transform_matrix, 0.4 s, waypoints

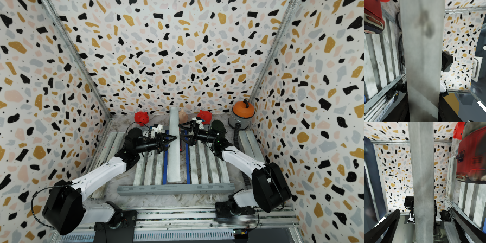R 313 -52 303, 32 95 -1, -2 0 -100, 94. L 265 -12 302, 20 -98 -8, 0 -8 100, 33. Camera -144 -22 891, 67 -5 -74, -9 -100 -1
right matrix: 0.946 -0.015 0.324 0.313 -0.324 -0.001 0.946 -0.052 -0.014 -1.000 -0.005 0.303; gripper: 0.094
left matrix: 0.980 -0.001 0.198 0.265 0.198 -0.083 -0.977 -0.012 0.017 0.997 -0.081 0.302; gripper: 0.033

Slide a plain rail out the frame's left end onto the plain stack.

right matrix: 0.948 -0.003 0.317 0.312 -0.317 0.001 0.948 -0.052 -0.003 -1.000 -0.001 0.307; gripper: 0.093
left matrix: 0.980 -0.005 0.199 0.265 0.198 -0.080 -0.977 -0.012 0.020 0.997 -0.077 0.303; gripper: 0.000
